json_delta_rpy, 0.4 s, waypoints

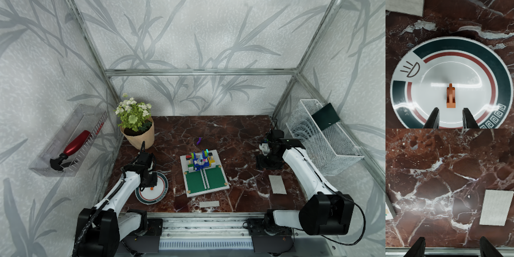R 244 -304 153, 13 0 -99, 0 -100 0, 59. L 201 288 65, 21 2 -98, 6 -100 -1, 25. Camera -125 54 902, 64 0 -77, 0 -100 -1

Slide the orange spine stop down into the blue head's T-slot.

{"right": {"grip": 0.64}, "left": {"position": {"x": 13.2, "y": -0.9, "z": -29.1}, "rotation": {"roll": -0.5, "pitch": -1.7, "yaw": 0.0}, "grip": 0.26}}
